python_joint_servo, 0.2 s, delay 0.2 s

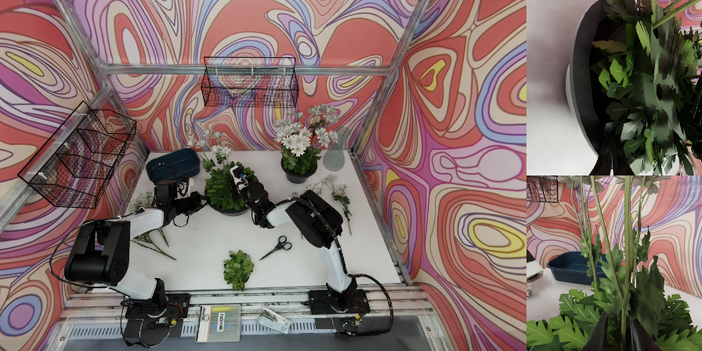R joints 44 121 62 58 3 -1, 427 80 158, 77 64 -2, 64 -77 2, 17. L joints -5 88 39 8 36 -33, 364 175 90, 55 -64 -54, -5 -67 74, 4. Camera -145 -34 857, 64 -2 -77, -2 -100 1
right.servo_j([0.762, 2.107, 1.082, 1.013, 0.053, -0.011])
right.gripper.move(0.017)
left.servo_j([-0.086, 1.533, 0.675, 0.133, 0.635, -0.574])
left.gripper.move(0.004)

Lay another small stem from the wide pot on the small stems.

right.servo_j([0.757, 2.107, 1.090, 1.002, 0.057, -0.013])
right.gripper.move(0.016)
left.servo_j([-0.085, 1.544, 0.661, 0.072, 0.615, -0.578])
left.gripper.move(0.003)
